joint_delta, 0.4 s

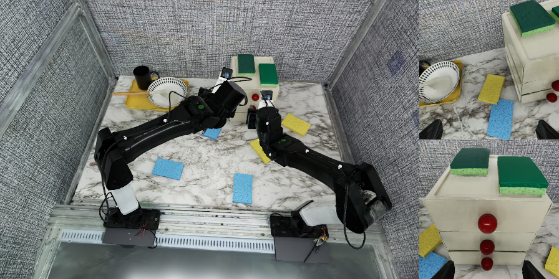R joints 34 76 43 13 30 10, 381 -151 222, 96 4 -29, 4 -100 0, 60. L joints -54 99 95 -39 -45 -19, 359 9 302, 88 0 -48, -11 -97 -21, 84. Camera -200 6 900, 54 3 -84, 5 -100 0

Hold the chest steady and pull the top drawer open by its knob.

R502517490507511510499 L584593644471744596499
